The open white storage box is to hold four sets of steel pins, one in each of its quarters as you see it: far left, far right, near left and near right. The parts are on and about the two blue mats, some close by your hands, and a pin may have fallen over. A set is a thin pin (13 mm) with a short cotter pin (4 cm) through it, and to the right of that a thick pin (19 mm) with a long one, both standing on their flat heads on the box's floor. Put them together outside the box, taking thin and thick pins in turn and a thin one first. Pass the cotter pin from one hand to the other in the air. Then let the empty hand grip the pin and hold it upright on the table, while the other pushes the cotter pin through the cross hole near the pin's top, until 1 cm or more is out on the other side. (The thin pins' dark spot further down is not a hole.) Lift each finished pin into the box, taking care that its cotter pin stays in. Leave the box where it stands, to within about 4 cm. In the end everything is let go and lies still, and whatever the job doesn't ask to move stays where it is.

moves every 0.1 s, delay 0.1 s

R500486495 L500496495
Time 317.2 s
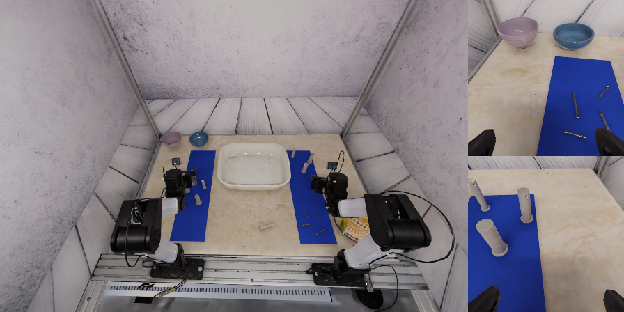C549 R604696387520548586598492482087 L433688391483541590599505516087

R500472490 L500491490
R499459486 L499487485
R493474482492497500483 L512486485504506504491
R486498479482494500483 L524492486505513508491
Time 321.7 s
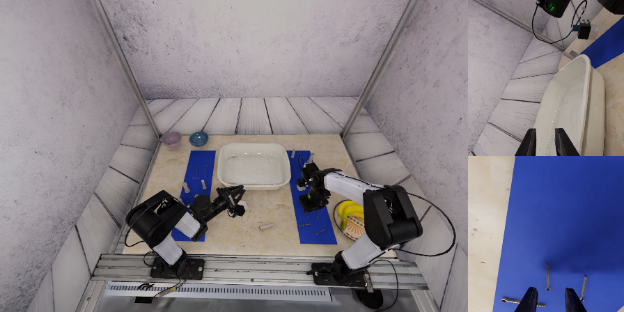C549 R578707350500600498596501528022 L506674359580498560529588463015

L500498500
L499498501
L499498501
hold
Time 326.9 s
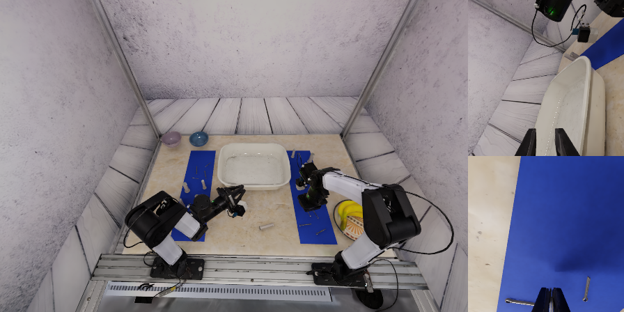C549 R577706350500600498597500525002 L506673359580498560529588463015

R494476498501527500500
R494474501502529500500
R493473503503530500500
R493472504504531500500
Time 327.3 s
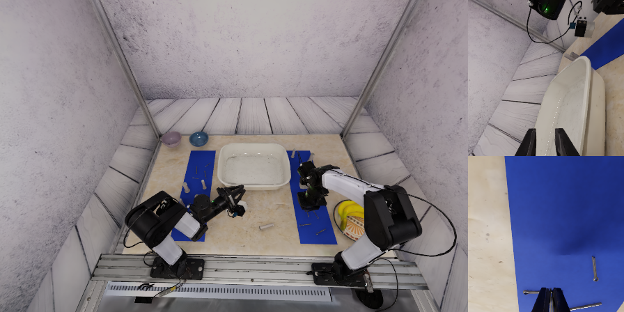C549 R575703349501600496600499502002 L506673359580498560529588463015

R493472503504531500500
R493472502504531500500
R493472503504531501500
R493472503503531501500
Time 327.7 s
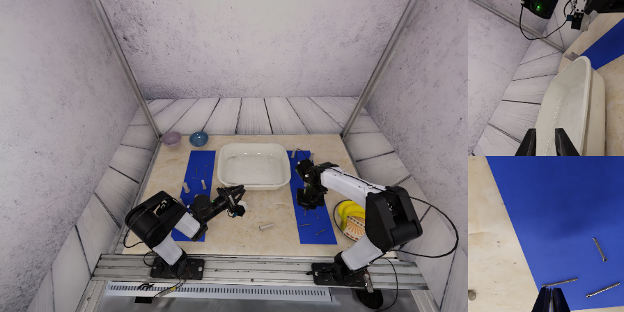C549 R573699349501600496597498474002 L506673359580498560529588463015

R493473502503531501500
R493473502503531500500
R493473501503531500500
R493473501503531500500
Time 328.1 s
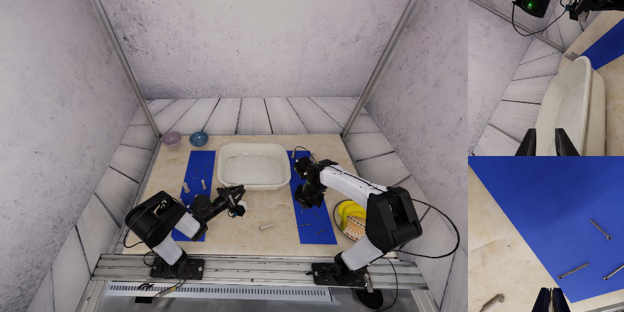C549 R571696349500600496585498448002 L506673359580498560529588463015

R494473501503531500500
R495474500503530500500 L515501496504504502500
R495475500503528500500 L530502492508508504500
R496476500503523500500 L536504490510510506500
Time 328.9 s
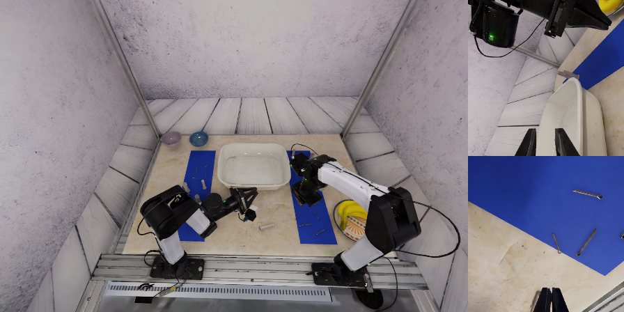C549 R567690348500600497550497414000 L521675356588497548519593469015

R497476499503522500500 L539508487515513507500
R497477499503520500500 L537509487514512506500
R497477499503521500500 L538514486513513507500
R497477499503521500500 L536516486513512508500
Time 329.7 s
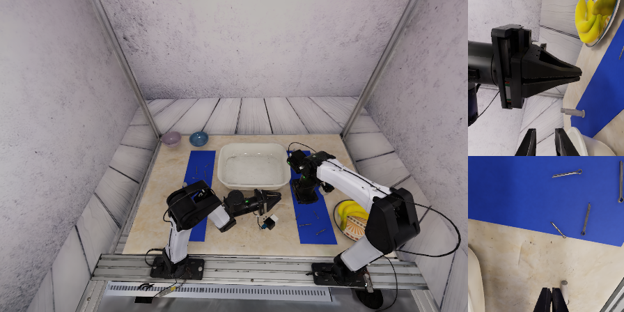C549 R565685348500600498518498402000 L543676351596496527508599489015

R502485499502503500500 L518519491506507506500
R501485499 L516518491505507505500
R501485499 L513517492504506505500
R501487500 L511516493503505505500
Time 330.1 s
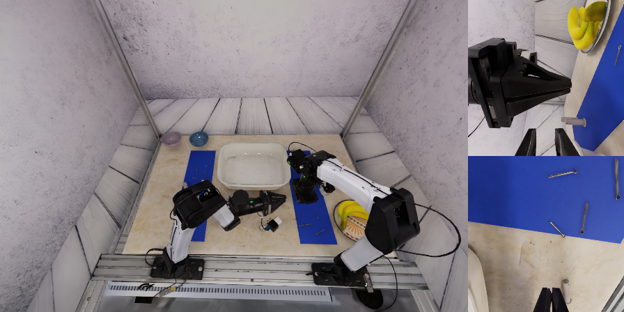C549 R565684348500600497514497401000 L548679349598497521504600495015

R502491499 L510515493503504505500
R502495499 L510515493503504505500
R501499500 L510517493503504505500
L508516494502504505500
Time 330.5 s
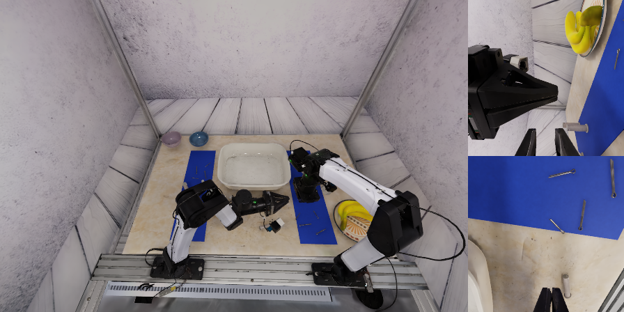C549 R565681348499600499513499401000 L551679348598498518503600499015

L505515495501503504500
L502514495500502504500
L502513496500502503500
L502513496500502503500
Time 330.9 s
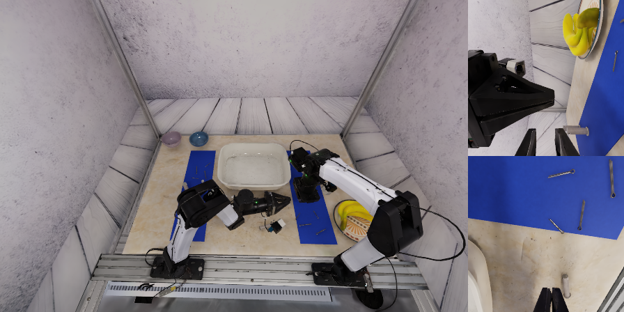C549 R565681348499600499513499401000 L553680348599498516502600500015

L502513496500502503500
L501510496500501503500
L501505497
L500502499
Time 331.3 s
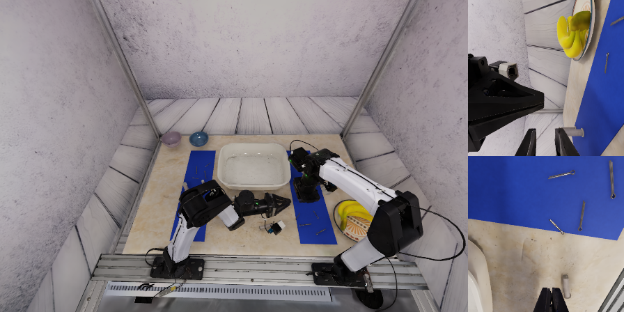C549 R565681348500600499513499401000 L553683347599501515499600500015

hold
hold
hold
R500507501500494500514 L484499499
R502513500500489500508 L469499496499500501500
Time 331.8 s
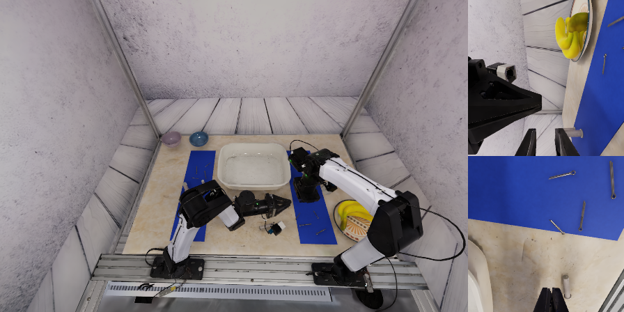C549 R565681348500600499513499401003 L553684347599502514498600500015

R503517499500486500500 L461498494
R504523496499483500504 L457486496502500499500
R505523497499481500507 L458479496504501497500
R504521498499482500505 L460480494504501497500
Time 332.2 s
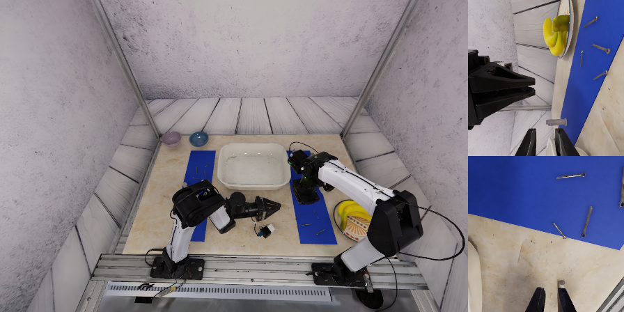C549 R565685348500600499525500403011 L541687345599508515492600496015

R504523499500479500508 L474484495504502497500
R505527498500477500508 L488488496503502497500
R506531497499475500500 L496489497503502497500
R506531499499474500500 L497490498503501497500
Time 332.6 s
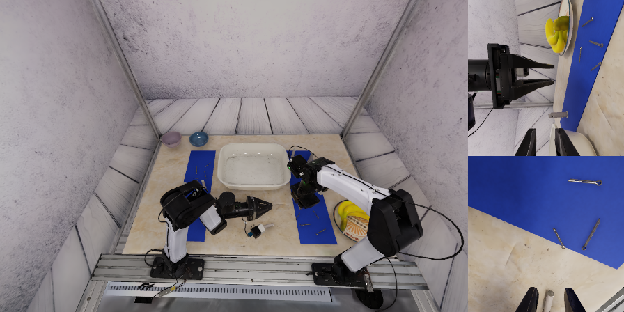C549 R566692347500600499543500410021 L534685344599508514493600497015

R505529501500475501500 L497490499502500497500
R505528500500477500500 L496490500502500497500
R504524499500480500500 L497492500
R503517499499485500500 L498493501
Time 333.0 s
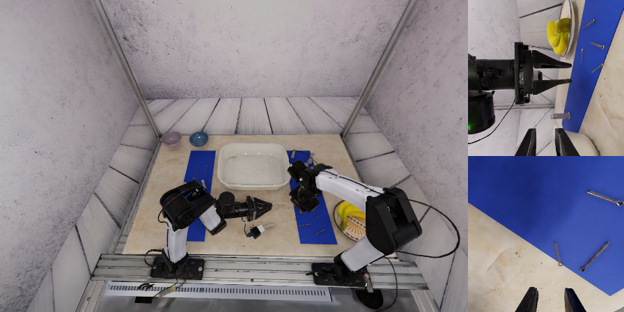C549 R567699347500600500562500422021 L534684344599506513494600498015

R504515499499488500500 L499496500
R504515498499489500500
R505517496498490500500
R505518496498490500500
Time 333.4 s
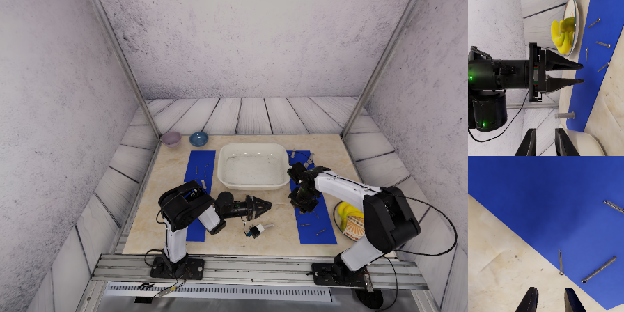C549 R567702348499600501571501429021 L533682344599504513496600500015

R505517496498490500500
R505516495498491500500
R504512496498493500500
R504510496498495500500
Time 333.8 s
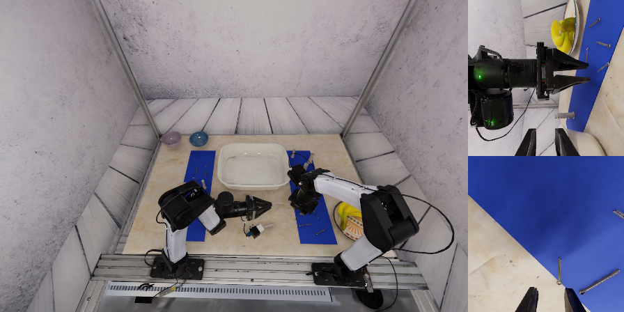C549 R567705348499600501576501435021 L533682344599504514496600499015

R504508495498497500500
R504508495
R504508494
R504507494
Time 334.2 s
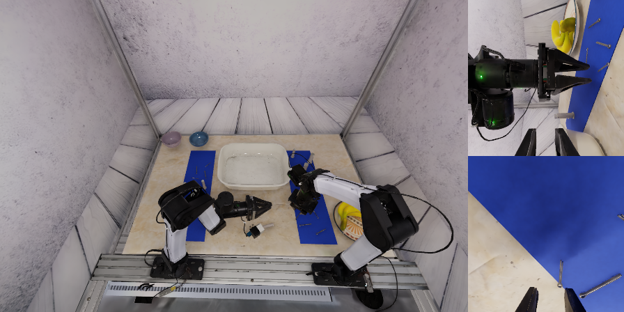C549 R567705348499600501578501438021 L533682344599504514496600499015

R503506494
R501504497
R500502498
hold
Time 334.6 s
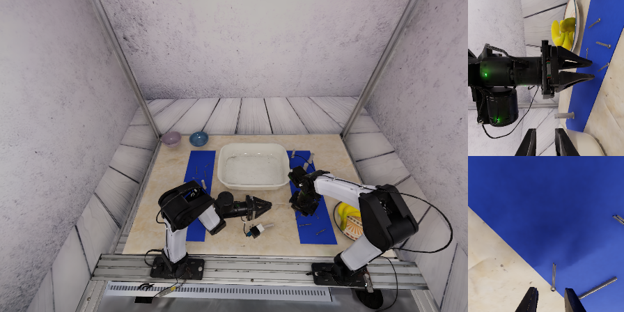C549 R568707347500600499579500438021 L533682344599504514496600499015

hold
hold
R501505499
R502509499
R502510499499501500500
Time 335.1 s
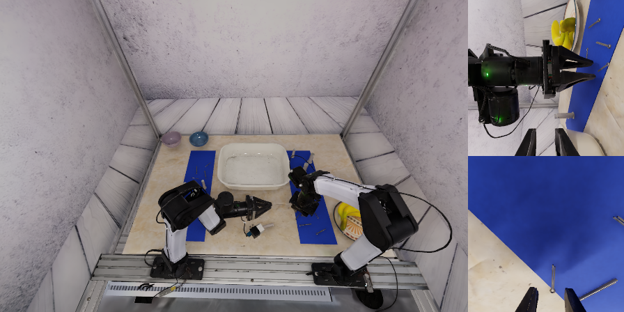C549 R569708347500600499579500438021 L533682344599504514496600499015

R500509500
R499508502
R499506502
R499506501
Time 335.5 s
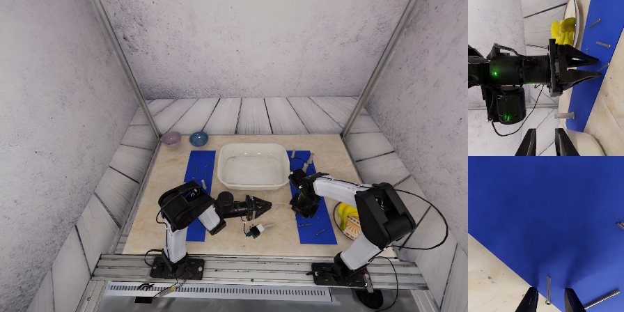C549 R569711346500600498578499438021 L533682344599504514496600499015

R499506501
R499507501
R499507501
R499505501
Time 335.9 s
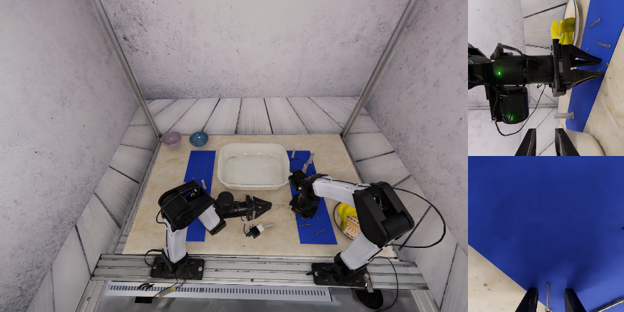C549 R569712346500600498578499438021 L533683344599504513496600499015

R499505501
R499505501
R499505501
R499505501
R499505500
R499505500
R499504500
R499504500
R499505500
R499505500
R499505500
R499504500
R499505500500500501495
R499504500500500501495
R500504499500500500495
R501504499500500500495
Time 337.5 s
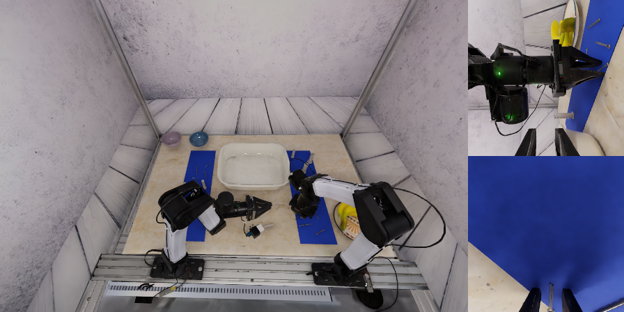C549 R569712347499600499578500438016 L533683344599504514496600499015

R501504498500500499495
R502504498499500499495
R502504498499500499495
R501504498499500499495
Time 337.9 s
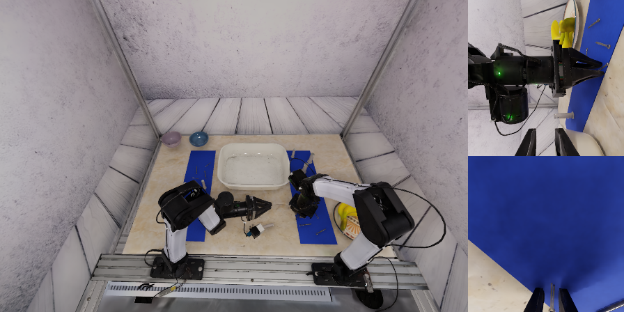C549 R569712347499600499578501438010 L533683344599504514496600499015

R501504498499500499495
R501504498499500499495
R501502497
R501502497
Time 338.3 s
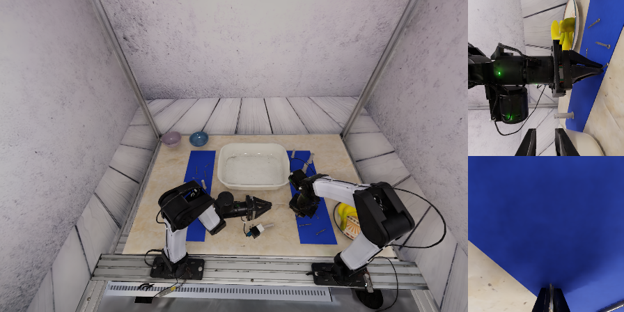C549 R569712347499600499578501438002 L533683344599504514496600499015

R501502497
R501502498499500499508
R501495498
R501487498
R501475498
R501463498
R498457501500508500500
R496455503502515500500
R496458501502521500500
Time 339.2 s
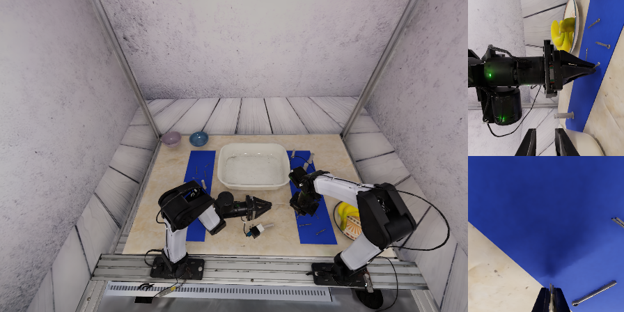C549 R569707347499600498577499436002 L533683344599504514496600499015

R497461498500525500500
R496461497500526500500
R496460498501527500500
R495460498501527500500
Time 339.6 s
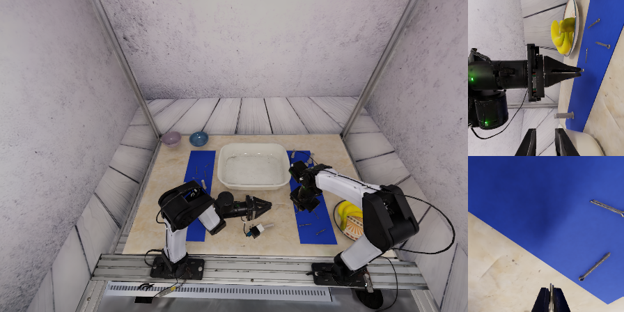C549 R568700348499600498561498421002 L533683344599504514496600499015

R496460497501528500500
R495460497501528500500
R496460495501528500500
R497462495501526500500 L515501502
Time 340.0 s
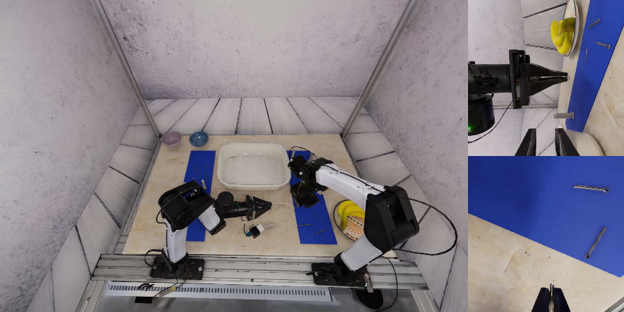C549 R566693349499600498540498408002 L533683344599504514496600499015

R498464494501523500500 L528501504501500499500
R498467494501520500500 L536501506
R499471493501515500500 L529504504
R500476494501510500500 L523506504499498500500
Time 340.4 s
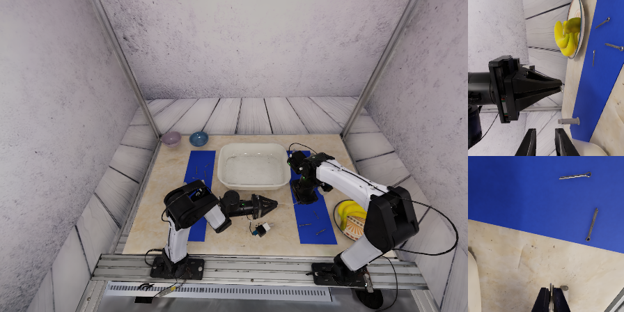C549 R565688350499600498520498402002 L540682345599502512497600501015

R501479494501506500500 L521506505
R501480495502503500500 L522506505
R500481496502502500500 L520504504
R500481496503502500500 L517504503
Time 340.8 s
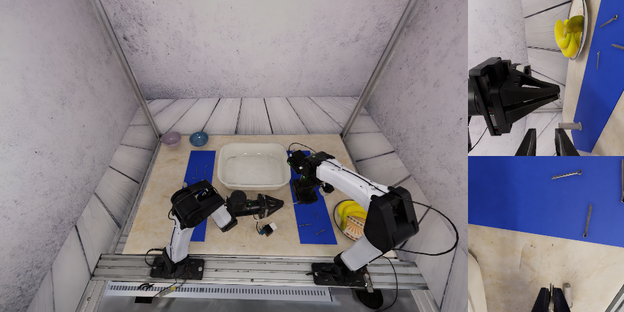C549 R565687349500600497515497401002 L546682346599502513498600501015

R500483496 L515505502498499500500
R502489496 L514506502
R502496498 L514506502
R502501500 L514504502
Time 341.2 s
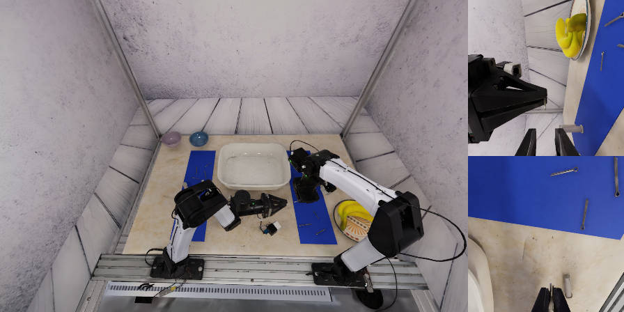C549 R565682348499600500513500401002 L549682347599502514498600501015

R501502501 L513504501
R501502502 L510504500
R500502502 L507505499
R500502501 L506505499
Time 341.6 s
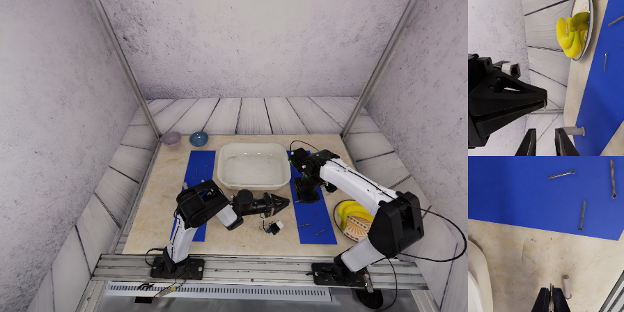C549 R565682348500600499513500401002 L552682347599502514498600501015

R499501501 L505504499
R499501501 L505504499
R499501501 L505504499
R499501501 L505504499
R499501501 L503502500
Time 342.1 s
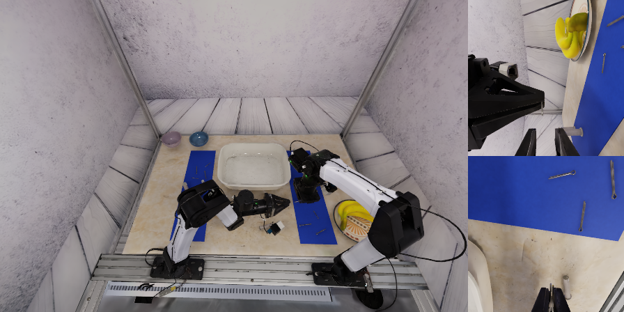C549 R565682348500600500513500401002 L552683347599502514498600500015

hold
hold
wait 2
L505498501
L508498502
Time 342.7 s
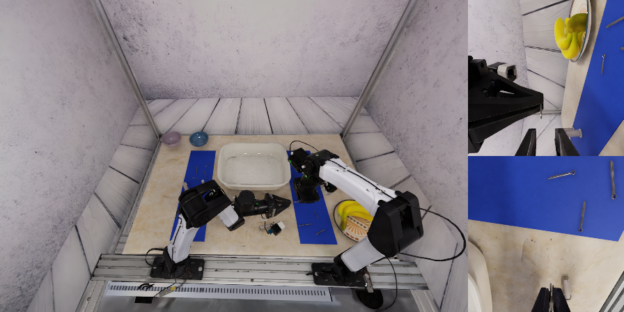C549 R565682348500600499513499401002 L553683347599502514498600500015

L510498501
L507500500
L506503500
L507503500
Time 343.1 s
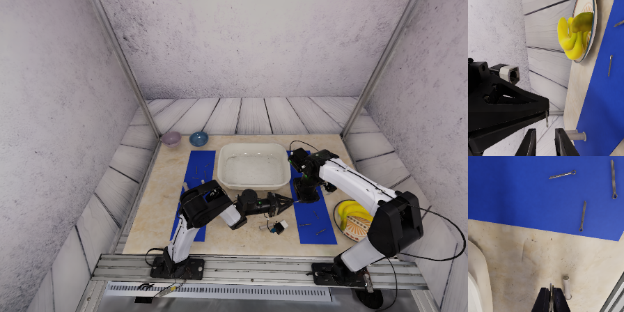C549 R565682348500600499513499401002 L556682347599501514499600500015

L508503501
L507502500
L506502500
L504502500500500500494
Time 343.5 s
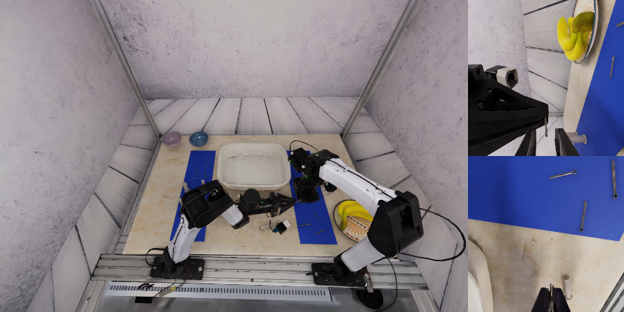C549 R565682348500600500513500401002 L558682348599502514498600500015

L502502500500500500494
L501502500500500500491
L500500499500500500493
hold
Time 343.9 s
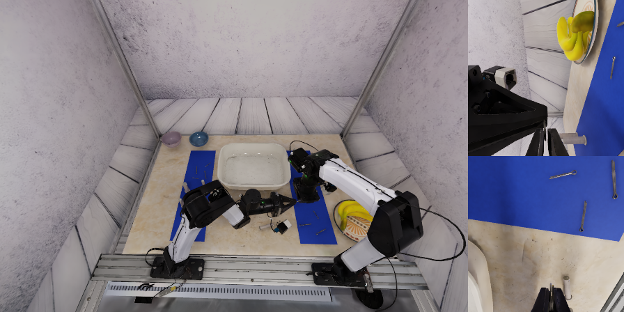C549 R565682348500600500513500401002 L559683348599502514498600500002

hold
hold
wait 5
R500500500499500501514
R500500500499500501513
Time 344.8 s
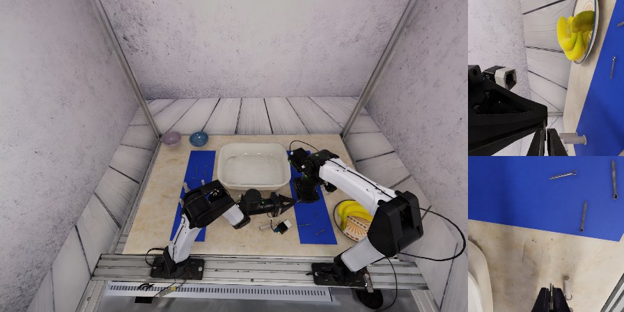C549 R565682348500600500513500401004 L559683348599502515498600500002

R500500500499500501508
hold
hold
hold
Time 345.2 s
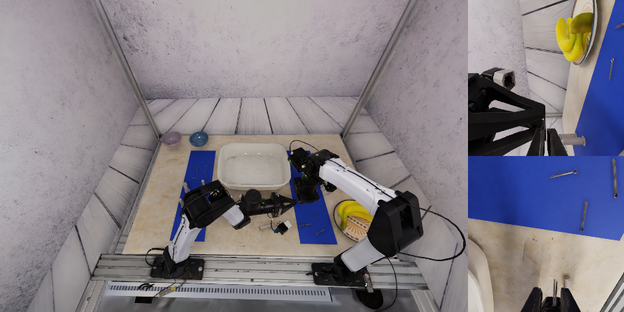C549 R565682348499600500513500401014 L559683347599502514498600500002

R502496499
R503490500
R506484499
R508481498
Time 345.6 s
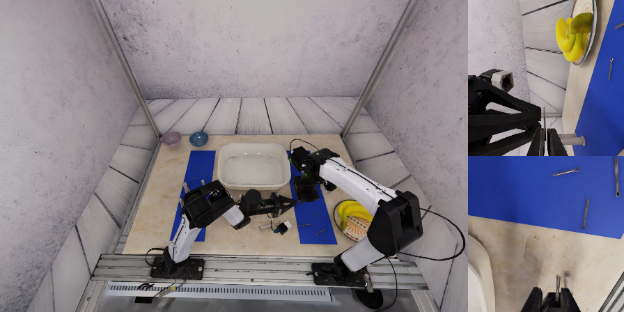C549 R564680349498600500513501401014 L559683347599502514498600500002

R503490483497495502507 L486496505
R497499469495491506507 L472494509
R494504464495490507500 L467490510501501500499
R484511467496490508509 L466479511502502498499
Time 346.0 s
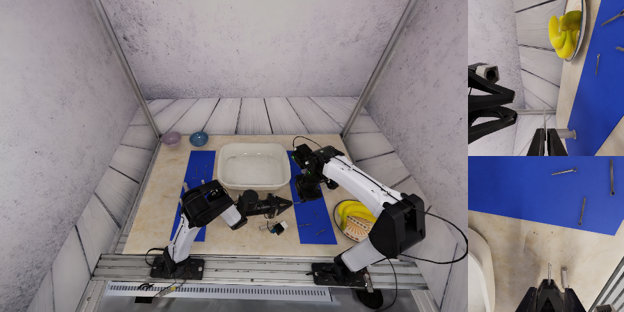C549 R565678346495600499517500401021 L554687349599506516494600497002

R473517475497490509508 L468475507504503497499
R467523481497491509500 L468480504503504498499
R464526487498492509500 L467485505502504500499
R462526492499494509500 L466486505502504500499
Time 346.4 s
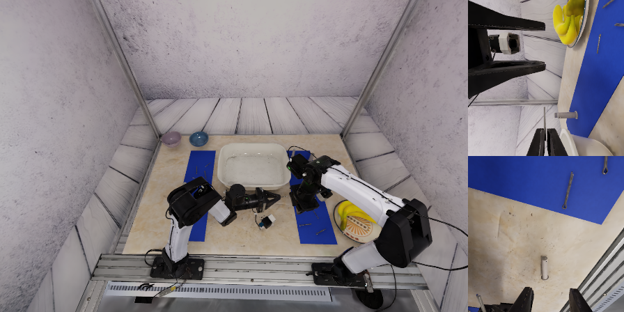C549 R558682338488599494528497404029 L542682354598505518495600497002

R463528493498495508500 L467487505503505500499
R462530494498496508500 L466488504502505501499
R462529494498496509500 L467490503502505501499
R464527494498496509500 L469491501501505501499
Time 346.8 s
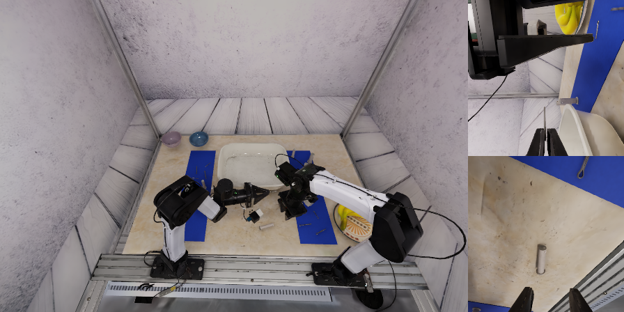C549 R548689336483598491536497407029 L532679357598505518495600497002

R473520496499498507500 L479493499502505501499
R478517496499499506500 L489496496501505501499
R481515495499499505500 L497497493501505501499
R483515493498499504500 L499498494501504501499
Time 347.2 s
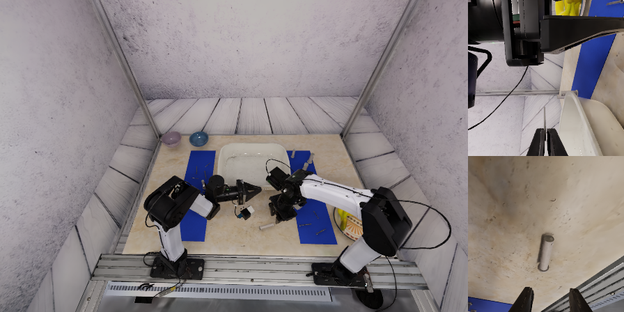C549 R538695335476597489541499409029 L524677359598506517494600498002

R485515492498499504500 L499497496501503500499
R488513493498499503500 L499496497
R490512493498499503500 L499496497
R491511494498500502500 L499496498
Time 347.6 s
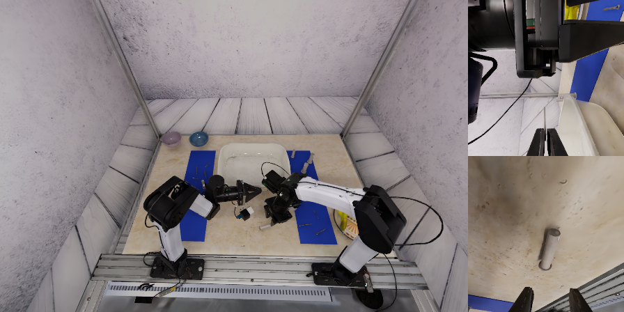C549 R533698334473596487544500410029 L524677358599506515494600497002

R493511493498500502500 L499497499
R493511493498500502500
R494510493
R497509494
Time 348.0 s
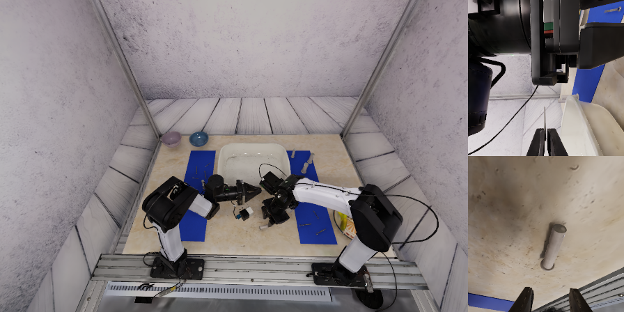C549 R531700334471595487546501411029 L524676358599506514494600499002

R499507494
R501506494
R501506494
R501506494
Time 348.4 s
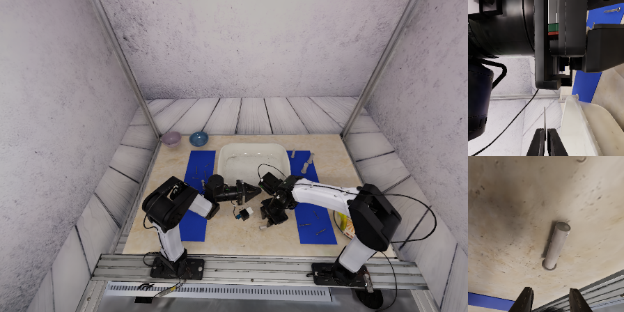C549 R530701333471595487546502411029 L524677358599506514494600499002

R501505495
R500503497
R500502499
hold
